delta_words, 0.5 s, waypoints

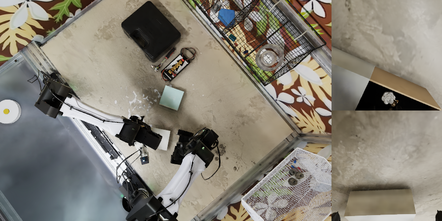R 47 863 -78, -34 94 8, -24 -1 -97, 94. L -103 886 -53, 5 97 -23, -97 -1 -24, 21. Camera 924, 0 100 9, 100 0 0

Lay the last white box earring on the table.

R right 0 open 1 L left 2 down 4 near 1 tipaway 0 close 1
